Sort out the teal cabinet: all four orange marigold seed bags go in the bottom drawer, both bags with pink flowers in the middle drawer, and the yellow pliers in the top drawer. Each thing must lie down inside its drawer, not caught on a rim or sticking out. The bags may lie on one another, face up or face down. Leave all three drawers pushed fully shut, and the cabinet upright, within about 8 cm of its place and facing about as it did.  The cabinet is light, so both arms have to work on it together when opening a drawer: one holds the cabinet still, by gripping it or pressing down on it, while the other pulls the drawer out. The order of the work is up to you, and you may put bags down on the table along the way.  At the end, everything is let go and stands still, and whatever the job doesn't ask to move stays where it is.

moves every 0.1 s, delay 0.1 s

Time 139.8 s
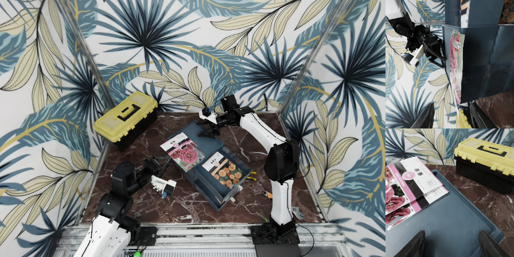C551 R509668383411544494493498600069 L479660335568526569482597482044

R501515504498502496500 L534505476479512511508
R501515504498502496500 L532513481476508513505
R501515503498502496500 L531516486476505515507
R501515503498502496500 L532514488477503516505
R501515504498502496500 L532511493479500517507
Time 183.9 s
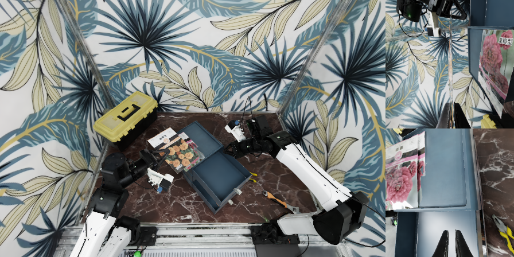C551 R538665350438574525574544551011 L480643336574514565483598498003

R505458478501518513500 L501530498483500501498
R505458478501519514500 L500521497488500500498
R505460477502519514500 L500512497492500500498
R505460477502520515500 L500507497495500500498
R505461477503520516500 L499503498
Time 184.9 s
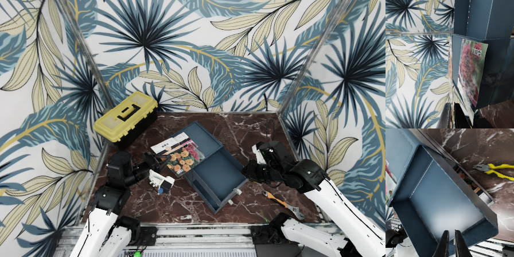C551 R553666326457582538586550488010 L480652336575526561482596481003

R505468478505517522495 L500496501
R502469483506514521500 L500496501
R498469488507510520500 L500497500
R496468492507507520496 L500497500
R494468494508505520500 L500497500
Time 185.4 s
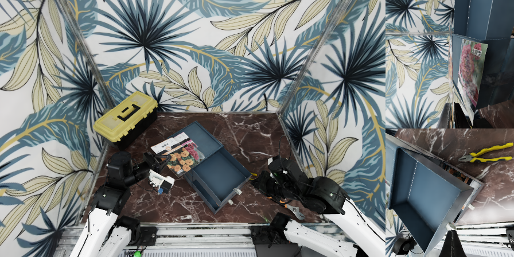C551 R560666316462581544577554467000 L480652336575526561482596481003

R492467495508502520500 L500497501
R490467494509500520500 L500497500
R490468495509499519500 L500497500
R489468494509499519500 L500497500
R489468495509499519500 L500497500
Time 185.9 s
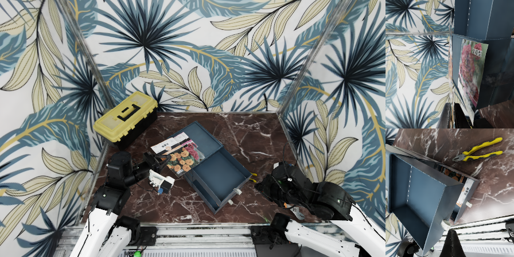C551 R563666313463581546572556460000 L480652336575526561482596481003

R488468497509498519500 L500497500
R487468500509497519500 L500498500
R486467501509496518500
R484467501509495518500
R484466501509495518500
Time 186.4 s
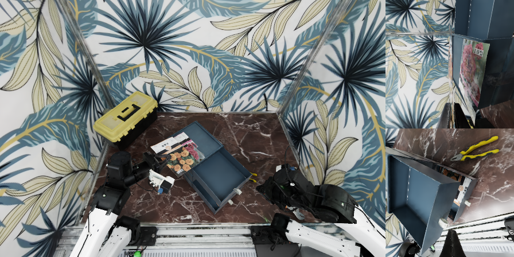C551 R564667311463580547571557458000 L480651336575526561482597482003

R484466501509495518500
R483467502509495517500
R483471503508495515500
R485478504506496511500
R488486504505497507500
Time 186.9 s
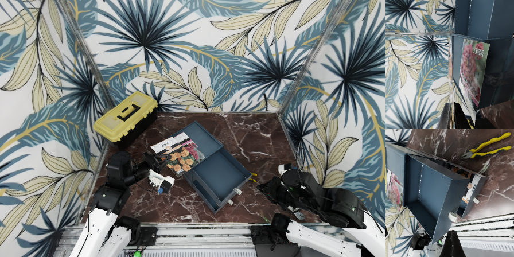C551 R562661311454574550565566463000 L480651336575525561482597482003

R493491504503499504500
R496494503502500503500
R499497502
hold
hold
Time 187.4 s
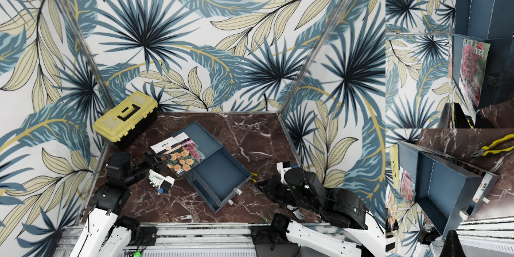C551 R560658311449569551562570466000 L480651336575525561482597482003

hold
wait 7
R497515497499499498500
R493529496499498497500
R489541496498498496500
R488542501498500496500
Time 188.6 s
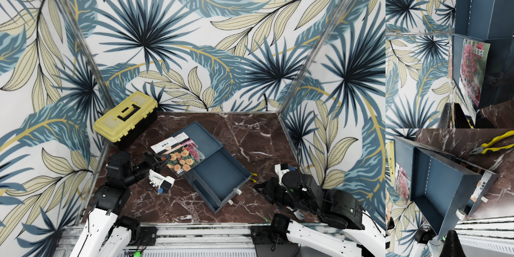C551 R559663310449571548565569467000 L480651336575525561482597482003

R484528513500504498500
R480515522501506500500
R475506530502507501500
R473504535502508501500
R471504537502507501500
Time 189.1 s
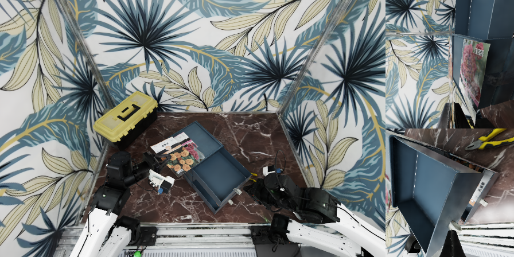C551 R552673314453574548566566464000 L480651336575525561482597482003

R469502538502505501500
R473499532503503502500
R471495533503503503500
R469490535504503504500
R472487531504502505500
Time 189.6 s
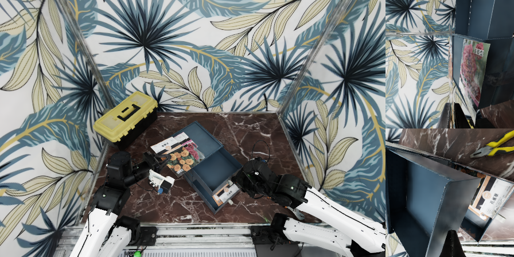C551 R544677326460577549567562458000 L480651336575525561482597482003

R470488534504502505500
R469489535504503505500
R472490532504503504500
R471491532504503504500
R472491533504503504500
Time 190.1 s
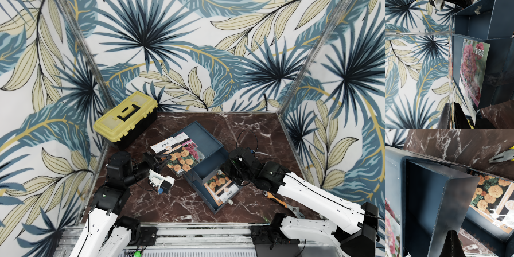C551 R534677338461577551565562456000 L480651336575525561482597482003

R475491531504503504500
R479492527504503504500
R483492522503502503500
R484493520503502503500
R487494516502502502500
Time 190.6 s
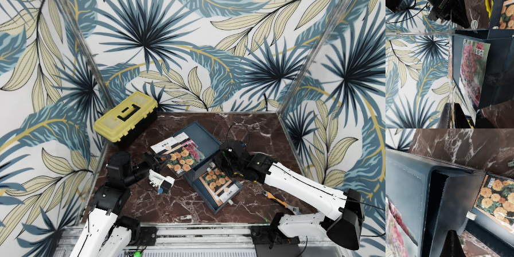C551 R527676346461576553563564455000 L480651336575525561482597482003

R491496510502501502500
R494496507
R496496506
R507491497502500501514
R518485489502499500506
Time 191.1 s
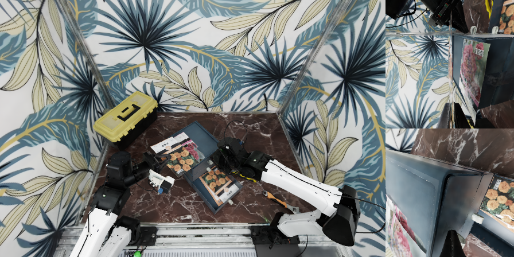C551 R525675348461575553562564455001 L480651336575525561482597482003

R522477490504491497510
R524474492505484494505
R519480497504478489517
R513483499503474487512
R508487499503471487515
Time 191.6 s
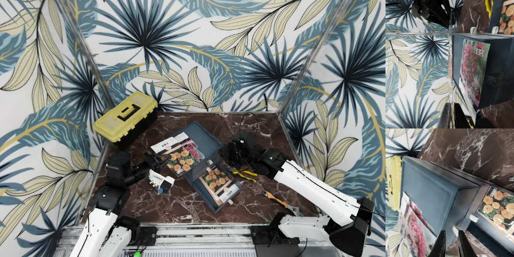C551 R533665349457572555568566467021 L480651336575525561482597482003

R504491500503470486509
R500498500503469487512
R496500501503468488508
R492501503504468489509
R489501504505468491505
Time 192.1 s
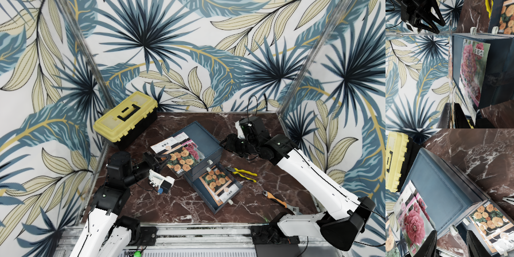C551 R536658353452574547581558493039 L480651336575525561482597482003

R485503506506468493505
R484505507506468494500
R482505508507469496500
R481505508508469497500
R481504508509469499506
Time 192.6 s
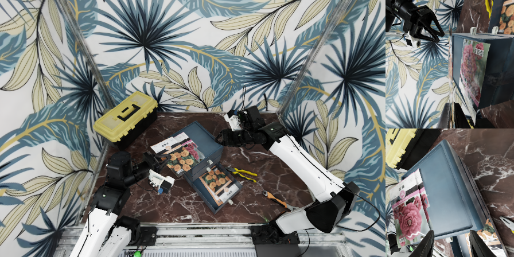C551 R531658360443575535582548530046 L480651336575525561482597482003

R481502508510470500506
R481502509510470501506
R480502509510470502500
R480502509511470503500
R481503508511471503500
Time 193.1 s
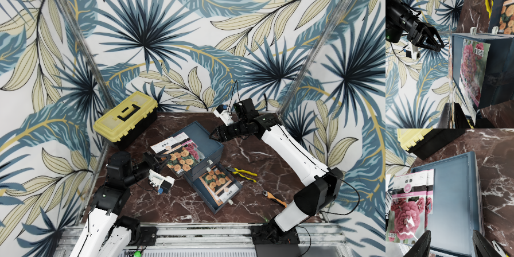C551 R525658367434571525567541562055 L480651336575525561482597482003

R481503506511471504505
R481502507512472505505
R481503507512472506505
R481504506512473506500
R481504506512473507500
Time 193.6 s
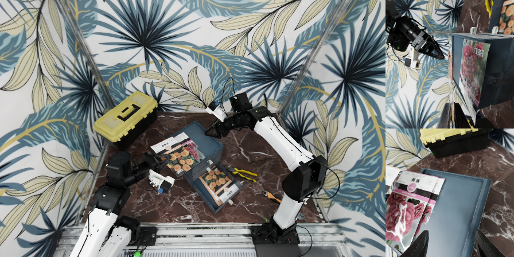C551 R519658374425565516543529586061 L480651336575525561482597482003

R482503506512473508500
R483503506512474508506
R483504505512474509506
R483511504512475509505
R483517503512476510500
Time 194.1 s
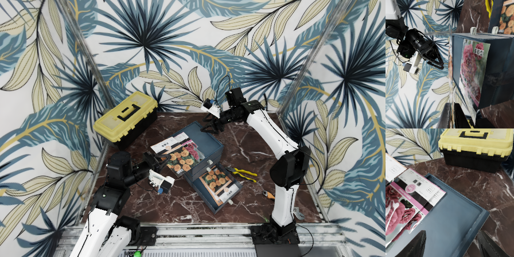C551 R513658382418556507515510598067 L480651336575525561482597482003

R488524498506482508500
R492525496502488506500
R494522494500492505500
R495521494498494504500
R496518494497495503500
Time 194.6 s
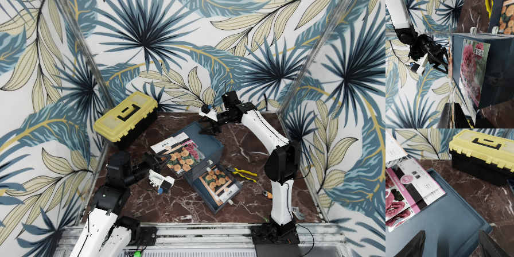C551 R510665383414552499499500600069 L480651336575525561482597482003

R497514494497496503500
R497515494496497503500
R498518493494497502500
R498516493494498502500
R499517492493498501500
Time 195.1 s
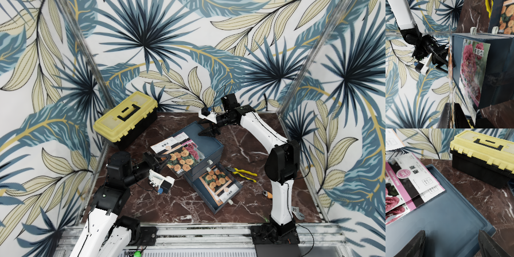C551 R510668384413550499497496600069 L480651336575525561482597482003

R499517491493498500500
R500517490492499499500
R501517490491499498500
R501517490491499498500
R501516489490500497500
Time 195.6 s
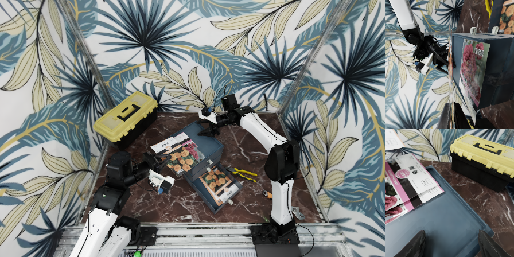C551 R509668385412547499495493600069 L480651336575525561482597482003

R501517489490500497500
R501516490491500497500
R502515491491500497500
R503515493492501496500
R503515494492501496500
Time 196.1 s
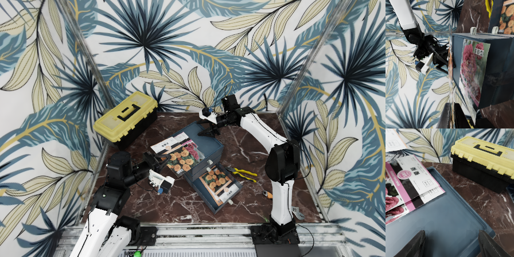C551 R509668384411546498495494600069 L480651336575525561482597482003

R503515494492501496500
R503515494492501496500
R503515495492501496500
R503515495493501496500
R502515495493501495500
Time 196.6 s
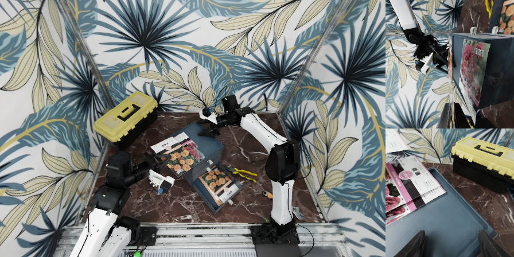C551 R509668384411545497494495600069 L480651336575525561482597482003

R502515495493501495500
R502515495493501495500
R502515495493501495500
R502514495493501495500
R502515495493501495500
R502515495493501495500 L510500495
R502514495493501495500 L520500489499499499498
R502514495493501495500 L526500485
R502514495493501495500 L523501489497495498498
R502514495493501495500 L519504495497492498498
R502515495493501495500 L519505496496491498498
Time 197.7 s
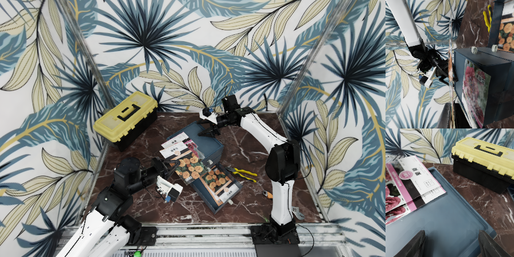C551 R509668384411545497494495600069 L490650328579525556481597483003

R502514495493501495500 L520505496497490498498
R502515495493501495500 L522506496497490498498
R502514495493501495500 L524506496497489498498
R502514495493501496500 L526505497497489497498
R502514495493501496500 L529503495497489496498
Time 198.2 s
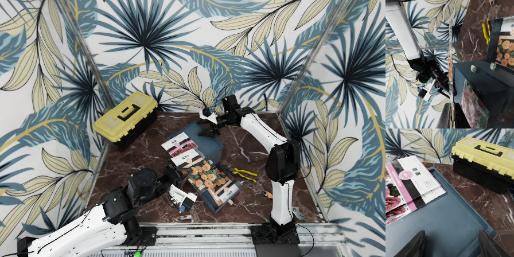C551 R509668384411545497494495600069 L502651320579527555481596480003

R502515495493501495500 L530500494497489495498
R502515495493501495500 L522496497498490495498
R502515495493501495500 L523497498497490492498
R502514495493501495500 L526498497496491490498
R502515495493501495500 L532500494495492488498
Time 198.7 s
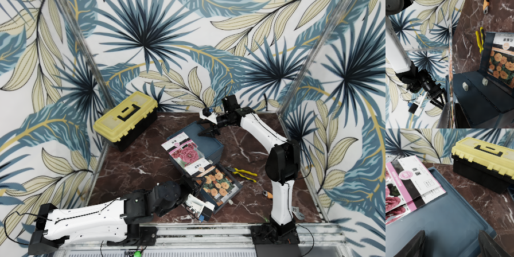C551 R509668384411545497494495600069 L514657315575532558479595475003

R502515495493501495500 L532511495492495487498
R502515495493501495500 L527519501490495486498
R502515495493501495500 L519519504491496486498
R502515495493501495500 L515527506490497487498
R502514495493501495500 L514531507489499486498
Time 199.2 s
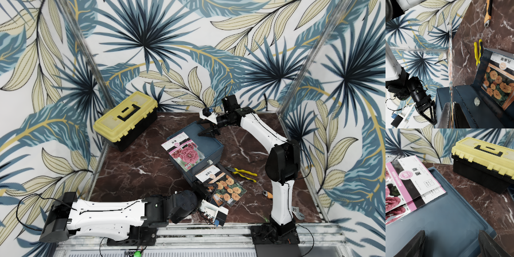C551 R509668384411545497494495600069 L525665312576531558488593466003

R502515495493501495500 L510523506491499488498
R502514495493501495500 L511525505490501488498
R502514495493501495500 L513524506489502486498
R502514495493501495500 L510521505491501488498
R502514495493501495500 L508526509489500492498
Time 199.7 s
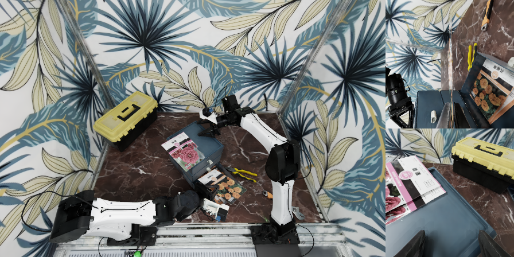C551 R509668384411545497494495600069 L528678316577531556497589455003

R502514495493501495500 L508523513488500492498
R502514495493501495500 L508528519488499494498
R502515495493501495500 L507536518488499498498
R502515495493501495500 L506535514491501500498
R502514495493501495500 L504531514494503501498
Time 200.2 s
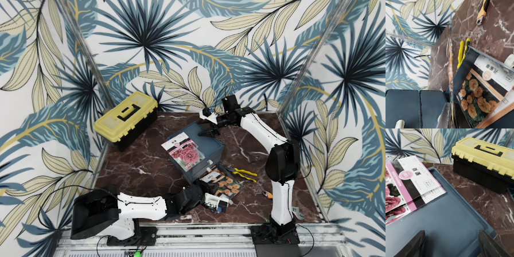C551 R509668384411545497494495600069 L530691323575537554500583444003

R502514495493501495500 L504525513498504502498
R502515495493501495500 L504521512500505502498
R502514495493501496500 L506517509504507504498
R502514495493501496500 L507514509508508506498
R502515495493501495500 L508510509510509506508
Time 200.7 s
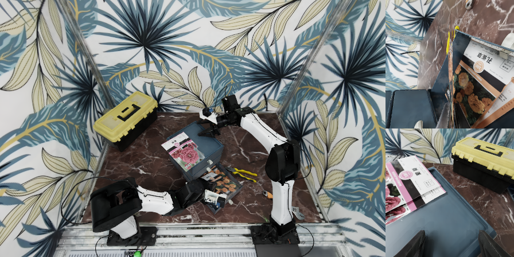C551 R509668384411545497494495600069 L530703329573545552493580441003

R502514495493501495500 L509507509512510507500
R502514495493501496500 L507507510512510507514
R502514495493501496500 L507507509512510508500
R502514495493501496500 L508506507512510508500
R502514495493501496500 L508506506512509509493
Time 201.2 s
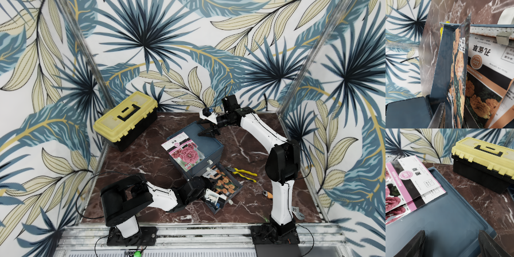C551 R509668384411545497494495600069 L532706332573547550480584450016

R502514495493501496500 L506506505510508511500
R502514495493501496500 L503506505509507512504
R502514495493501496500 L500507505506506515514
R502514495493501496500 L498509504505505517511
R502514495493501496500 L498508501500504517513
